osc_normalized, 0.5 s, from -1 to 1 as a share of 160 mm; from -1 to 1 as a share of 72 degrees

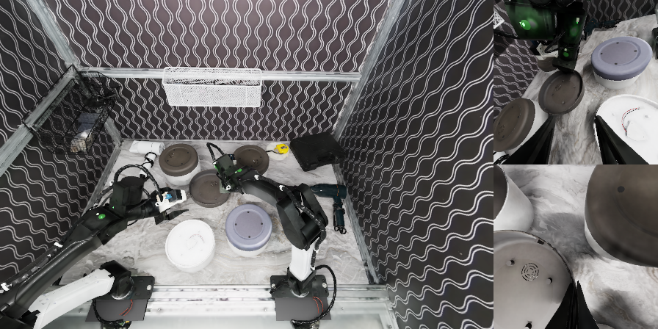R 365 -57 101, 51 12 -85, 14 -99 -5, 4. L 219 101 210, 45 -72 -53, -89 -31 -34, 55. Camera -153 -94 885, 62 -3 -78, -1 -100 3

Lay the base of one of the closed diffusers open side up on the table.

[0.009, 0.006, -0.118, 0.015, -0.018, -0.001, 1.00, -0.362, -0.062, -0.183, 0.224, 0.296, 0.170, -0.20]
